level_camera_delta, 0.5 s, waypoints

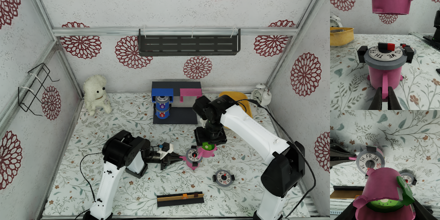R 175 715 411, 0 100 1, 99 0 12, 68. L 69 860 419, 100 7 -2, -2 -2 -100, 7. Camera 897, 0 77 64, 100 0 0

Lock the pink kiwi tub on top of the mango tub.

R456528476499514501459 L501500501500501500493
